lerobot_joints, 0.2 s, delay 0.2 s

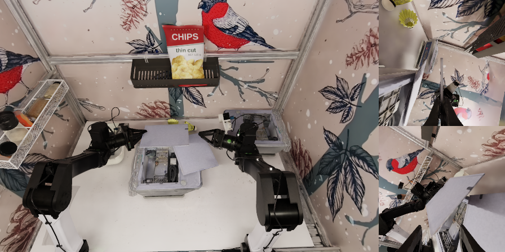R joints 1 95 53 36 -66 54, 408 -150 249, 40 92 -5, 45 -24 -86, 45. L joints -6 109 64 33 55 -95, 470 108 204, 46 -88 -13, 28 0 96, 4. Camera -125 -85 900, 67 -1 -74, -3 -100 -1
{"right_j1.pos": 0.8, "right_j2.pos": 94.7, "right_j3.pos": 53.4, "right_j4.pos": 36.0, "right_j5.pos": -66.0, "right_j6.pos": 54.3, "right_grip.pos": 50, "left_j1.pos": -6.4, "left_j2.pos": 109.2, "left_j3.pos": 64.5, "left_j4.pos": 33.2, "left_j5.pos": 55.3, "left_j6.pos": -94.9, "left_grip.pos": 4}

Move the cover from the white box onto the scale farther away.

{"right_j1.pos": 2.0, "right_j2.pos": 94.8, "right_j3.pos": 50.9, "right_j4.pos": 38.9, "right_j5.pos": -69.2, "right_j6.pos": 58.0, "right_grip.pos": 50, "left_j1.pos": -7.0, "left_j2.pos": 112.4, "left_j3.pos": 68.5, "left_j4.pos": 41.1, "left_j5.pos": 63.3, "left_j6.pos": -93.7, "left_grip.pos": 0}
